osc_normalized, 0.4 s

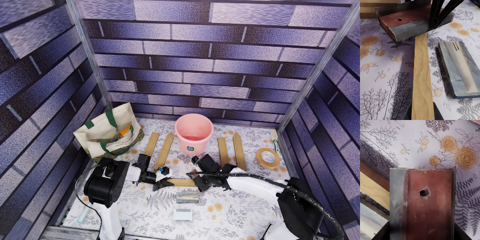R 272 -62 66, 36 24 -90, 57 -82 1, 62. L 278 87 27, -2 -91 -41, -100 3 0, 18. Camera -115 51 885, 70 -1 -71, -1 -100 1

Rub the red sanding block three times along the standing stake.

[0.004, 0.339, -0.001, -0.011, -0.007, 0.027, 0.09, -0.001, 0.000, 0.000, 0.000, 0.000, 0.000, 1.00]
